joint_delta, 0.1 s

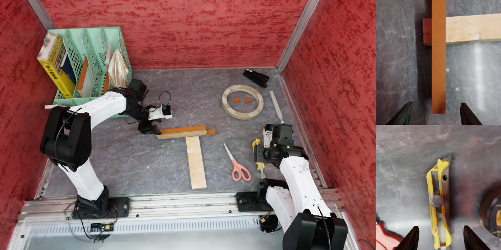R joints -10 44 22 -44 -2 -4, 177 -334 60, 41 -5 -91, -11 -99 1, 50. L joints -21 101 69 -44 31 64, 306 94 96, 0 -54 -84, -100 0 0, 55. Camera -164 -1 848, 53 -3 -85, -4 -100 1

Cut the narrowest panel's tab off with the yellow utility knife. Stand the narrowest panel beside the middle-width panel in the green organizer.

R500527469555498499499 L484519470556495475499
